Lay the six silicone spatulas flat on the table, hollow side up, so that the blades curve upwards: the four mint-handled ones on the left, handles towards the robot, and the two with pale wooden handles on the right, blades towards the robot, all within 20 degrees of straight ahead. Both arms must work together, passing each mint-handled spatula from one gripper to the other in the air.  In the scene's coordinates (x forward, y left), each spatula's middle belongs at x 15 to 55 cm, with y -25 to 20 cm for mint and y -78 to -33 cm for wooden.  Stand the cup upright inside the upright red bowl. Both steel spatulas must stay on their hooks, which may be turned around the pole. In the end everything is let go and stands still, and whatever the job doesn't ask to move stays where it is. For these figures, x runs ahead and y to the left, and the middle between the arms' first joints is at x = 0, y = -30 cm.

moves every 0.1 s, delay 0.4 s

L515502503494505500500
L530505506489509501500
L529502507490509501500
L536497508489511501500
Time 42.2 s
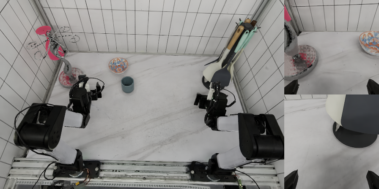C557 R593694377514548586599499484093 L432683388489526596599504510093

L538499507486512501500
L533498506488510501500
L537498506486512500500
L537501504483512501500
L532499504486510500500
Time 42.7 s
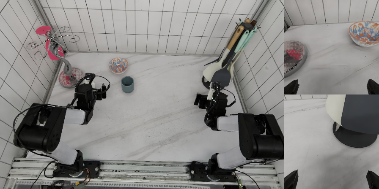C557 R593694377514548586599499484093 L441686390497538592600507501093

L536500503485511500500
L538508500481512501500
L532509500483510501500
L533506500483510501500
L530506498483509501500
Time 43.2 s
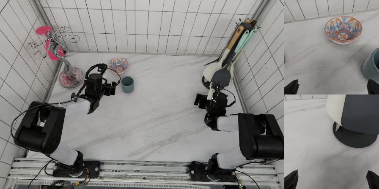C557 R593694377514548586599499484093 L455684393509551585599508485093

L531505499484510501500
L523503498488507500500
L519504496489506500500
L517504496489505500500
L518501499491506500500
